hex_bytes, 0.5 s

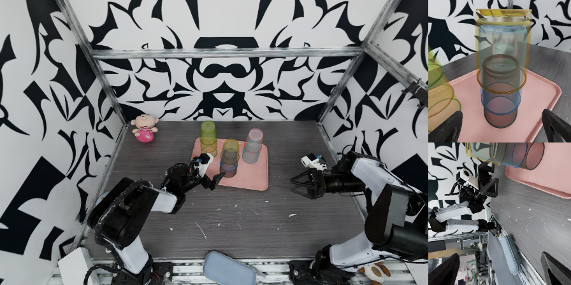R 287 617 299, -94 32 10, 33 94 11, 89. L 9 682 417, 76 18 62, 63 0 -78, 89. Camera 802, 0 78 62, 100 0 0

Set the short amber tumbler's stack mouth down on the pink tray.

8008008008008008000008087FF8017F881180E002
